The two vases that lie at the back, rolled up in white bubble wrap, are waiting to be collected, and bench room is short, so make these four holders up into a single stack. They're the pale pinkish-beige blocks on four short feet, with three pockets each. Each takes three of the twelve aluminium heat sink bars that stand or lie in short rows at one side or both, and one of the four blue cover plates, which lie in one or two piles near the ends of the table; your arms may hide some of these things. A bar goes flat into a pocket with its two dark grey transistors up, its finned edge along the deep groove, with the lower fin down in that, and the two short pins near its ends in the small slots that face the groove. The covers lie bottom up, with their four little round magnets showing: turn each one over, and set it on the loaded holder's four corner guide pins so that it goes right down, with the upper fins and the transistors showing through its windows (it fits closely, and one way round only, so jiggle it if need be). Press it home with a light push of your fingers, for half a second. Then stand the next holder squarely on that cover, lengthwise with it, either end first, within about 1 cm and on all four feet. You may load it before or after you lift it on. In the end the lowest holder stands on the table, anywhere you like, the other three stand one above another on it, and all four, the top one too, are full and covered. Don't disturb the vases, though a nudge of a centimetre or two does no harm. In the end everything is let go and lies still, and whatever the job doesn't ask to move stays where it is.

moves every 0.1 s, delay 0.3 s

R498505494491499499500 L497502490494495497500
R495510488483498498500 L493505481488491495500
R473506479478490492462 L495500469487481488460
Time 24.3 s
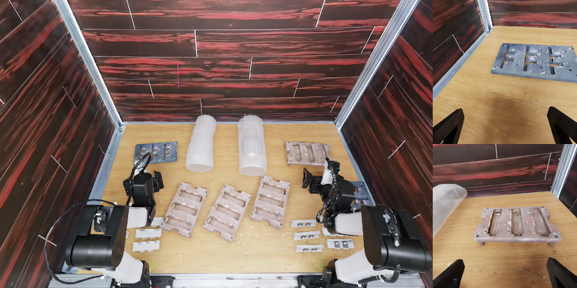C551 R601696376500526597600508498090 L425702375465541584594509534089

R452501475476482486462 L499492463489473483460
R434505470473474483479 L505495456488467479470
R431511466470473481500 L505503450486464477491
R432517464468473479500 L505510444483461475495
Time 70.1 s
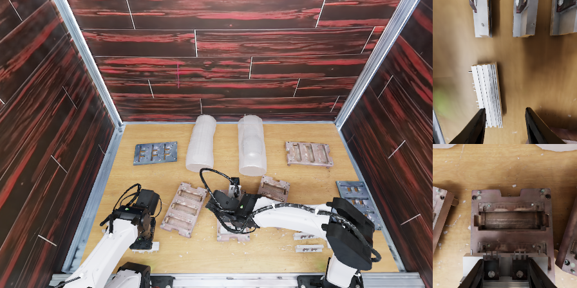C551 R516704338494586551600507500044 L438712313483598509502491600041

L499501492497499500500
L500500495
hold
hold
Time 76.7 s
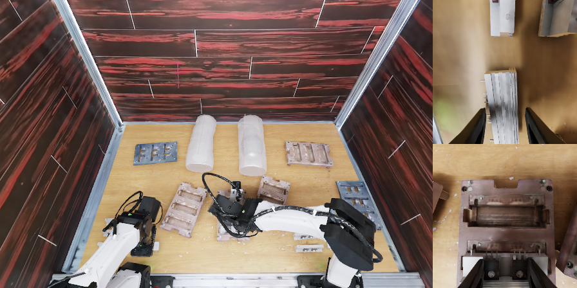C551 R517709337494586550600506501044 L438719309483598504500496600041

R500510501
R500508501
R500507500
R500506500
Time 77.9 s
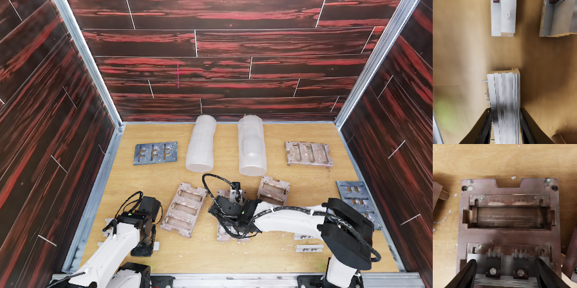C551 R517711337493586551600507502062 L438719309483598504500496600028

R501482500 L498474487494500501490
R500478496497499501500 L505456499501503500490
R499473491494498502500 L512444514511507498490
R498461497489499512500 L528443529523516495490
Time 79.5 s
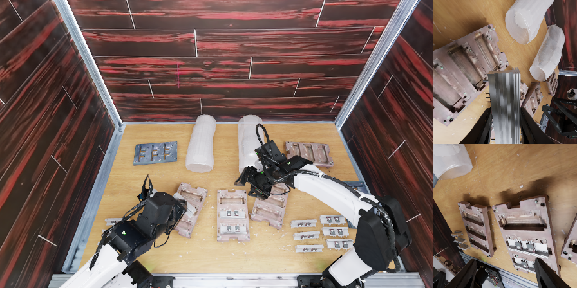C551 R526687351442580514574559467062 L475683334535563569553426541028

R501451520479504538500 L554430526551533483490
R500453522481505536500 L552433519551533483490
R499454523483506534500 L549434514551533483490
R488462512488503526500 L546440514549532484490
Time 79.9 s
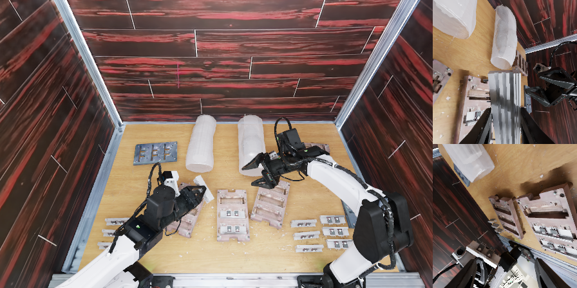C551 R530677358420559507547570446062 L491676345562536569551414499028

R478474502492501518500 L544447515547531485490
R475484492495498511500 L539454519540526486490
R475488487497496507500 L534457522535521487490
R484486490500497505500 L521454511530514489490
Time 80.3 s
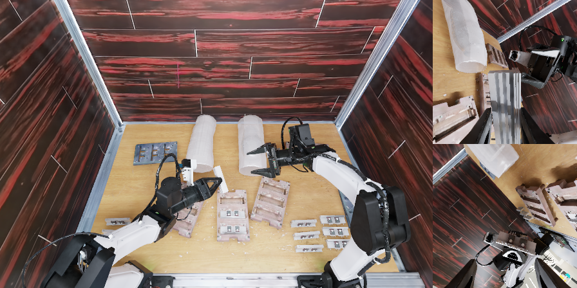C551 R531670366407536508521570431062 L506676354582515555539415465028

R491486493501498504500 L510456501525509491490
R496486495501498503500 L503459494520505492490
R497486495502498503500 L501463495517504493490
R497486495502498503500 L501467497515503494490
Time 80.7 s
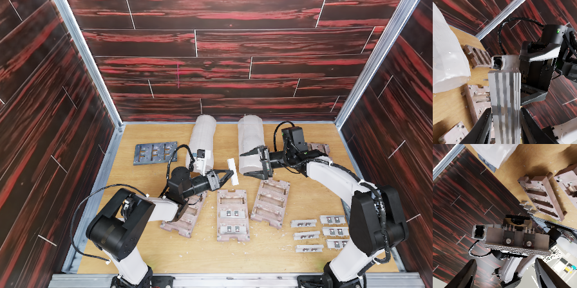C551 R525670364406532506519567428062 L515676362591502541526420446028

R497486495502498503500 L501470497514502494490
R497487495502498503500 L500472498512501495490
R497488495502498502500 L499478499510501496490
R499490496 L499484499507500497490
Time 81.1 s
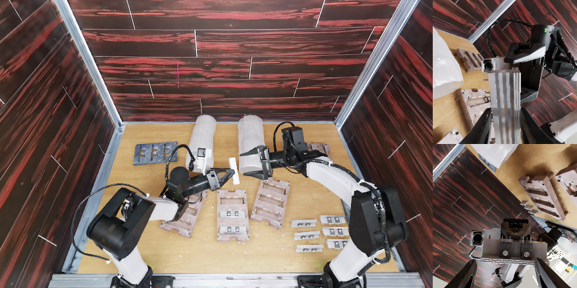C551 R524670364405532506518567428062 L516673361592497538522423440028

R499493498 L499489499504500498490
R500497500 L500494499
L500497499
hold
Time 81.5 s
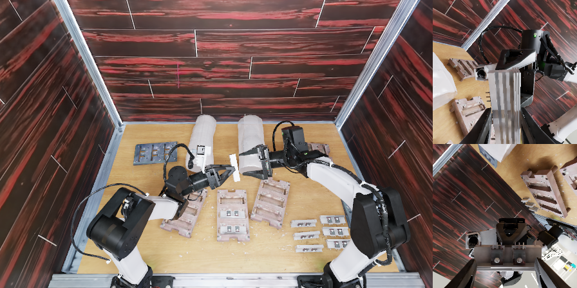C551 R524667363405530505518568429062 L516668361593490536518428434028

hold
hold
L500502501
L500502501
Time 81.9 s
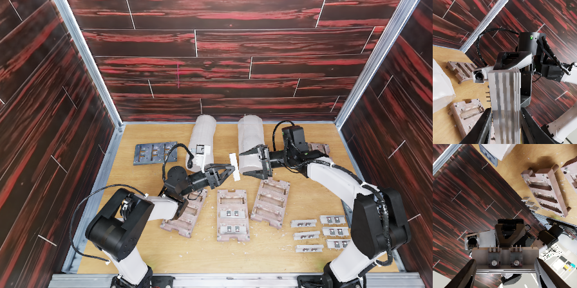C551 R524667363405530504518568429062 L516666360593489536518429432028

hold
hold
hold
hold
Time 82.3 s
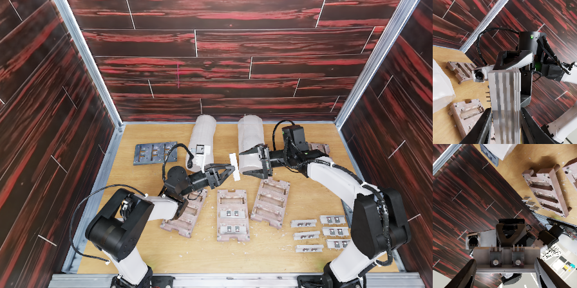C551 R524666363405530505518569430062 L516666360593489536518429432028

hold
hold
hold
hold
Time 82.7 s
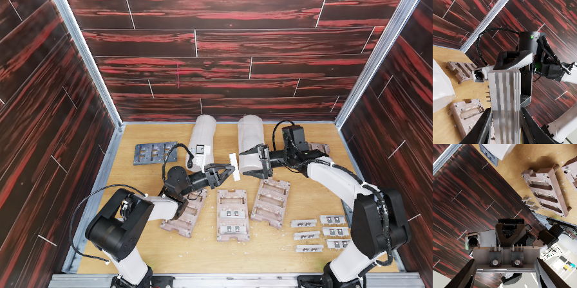C551 R524666363405530504518568429062 L516666360593489536518428432028

hold
hold
R496501498
R493501496
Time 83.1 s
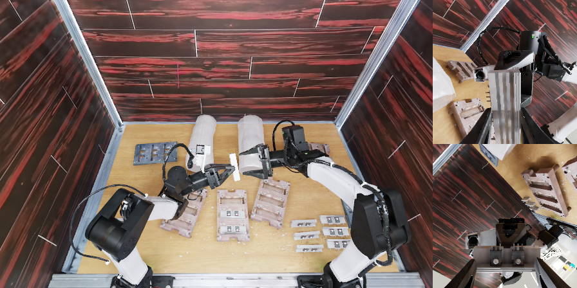C551 R524666363405530504518569429062 L516666360593489536518428433028

R493501496
R493501497
R493501499
R492502498
R492502498
R492503498
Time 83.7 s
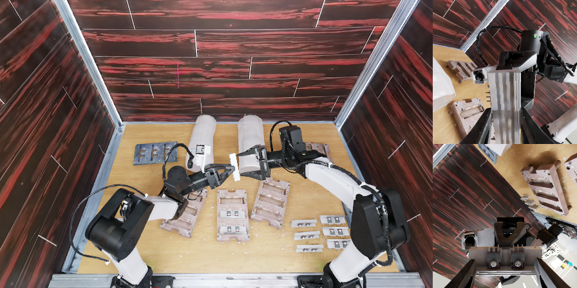C551 R521666362405530503519569430062 L516666360593489536518428433028

R495504499
R497504499
R498504499
R499504498
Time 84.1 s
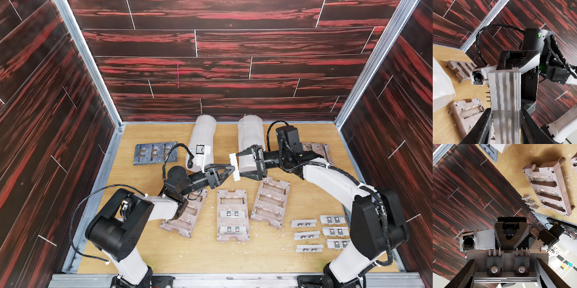C551 R518666361405530503519569430062 L516666360593489536518428433028

R499504498
R499504498
R500502498
hold
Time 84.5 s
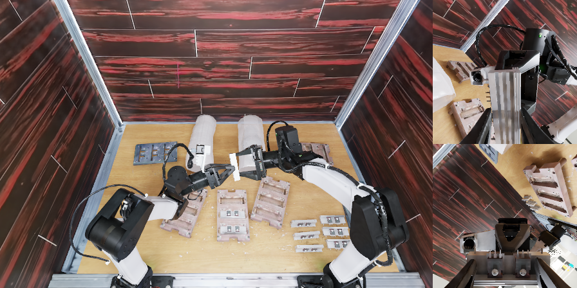C551 R518666361405530504519569430062 L516666360593489536518428433028

hold
hold
hold
R500500499500500500460
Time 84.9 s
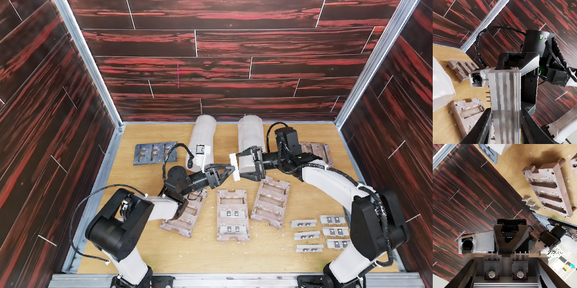C551 R518667361405530505518569430062 L516667360593490536518428433028

R500500500500500500460
R500499500500500500460
R500499500500500500460
R500499500500500500460
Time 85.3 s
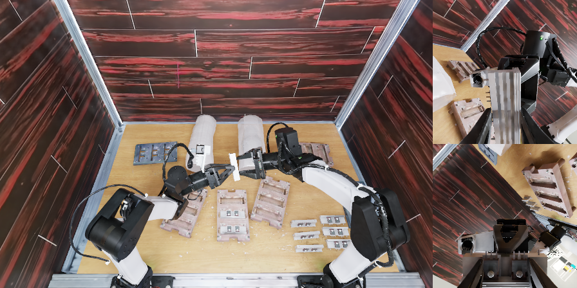C551 R518667361405530505518568429045 L516667360593490536518428433028

R500499500500500500460
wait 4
L500499500501500500514
L500500500501500500514
L500500500501500500512
L500502500
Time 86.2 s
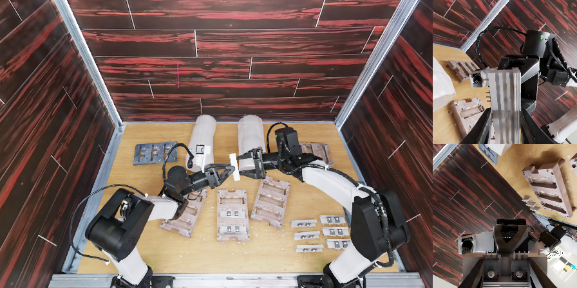C551 R518667361405530505518568429044 L516666360593490536518428433028

L500504500
L500504500
L499504500
L497504499
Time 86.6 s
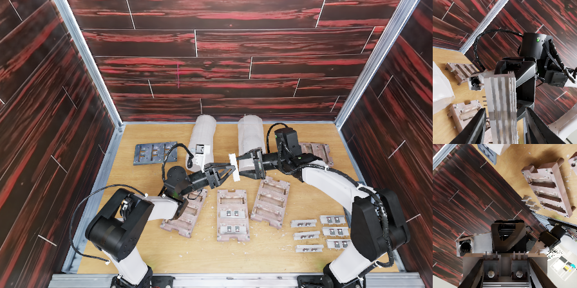C551 R518667361405531505518568429044 L516665360592488536517429432040

L490504497
L483504495
L474504492
L470503488
R505517498508498485490 L476505492497500508500
R510535495515496470490 L484507497496500514500
R510541496524493458490 L475514510502494526482
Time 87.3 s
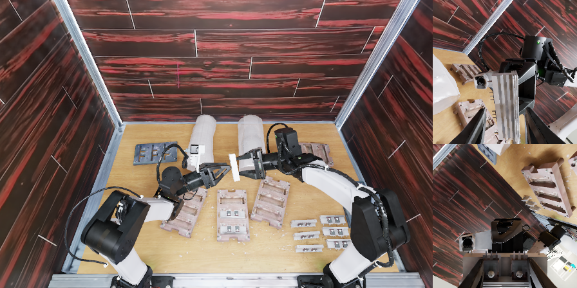C551 R518667361405531505518568429044 L510665361592489538519429432040

R509545495528490451490 L461524524507488534482
R509547496529490448490 L448537533509485541490
R510549499529490446490 L444547534509485545500
R512548501529492446490 L443551533506489549500
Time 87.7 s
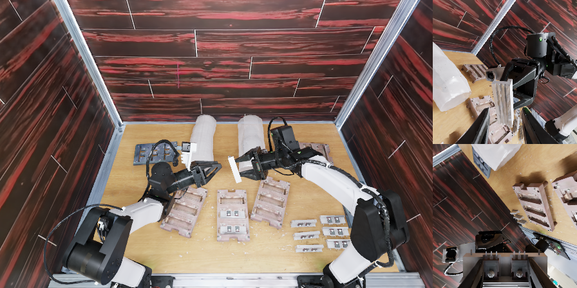C551 R518670360414550509536573442044 L502662362590498543532436430028

R512544504530493446490 L441550531505493551500
R511540506531493447490 L440548530503498553500
R508536507531493449490 L440552528499501554500
R504538505529493454490 L441554525494506553500
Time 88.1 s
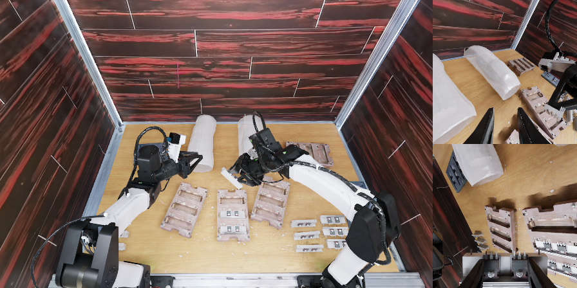C551 R517679357443579521573561470044 L484667375576524560564467431023

R501541502526493459490 L442552523491510552500
R503540501518495470490 L443554520487517549500
R505540502511498480490 L445558516484521547500
R509536504506500487490 L446565510478527542500
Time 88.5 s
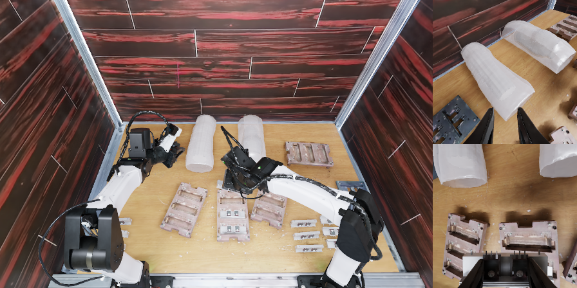C551 R514688354475588540595530493044 L466674389555552565573508432023

R509532505504501491490 L447568504474530538500
R509529504503501492490 L448566504473531533500
R510528503501501492490 L449563504472531529500
R509524503501501493490 L458557507477525523500
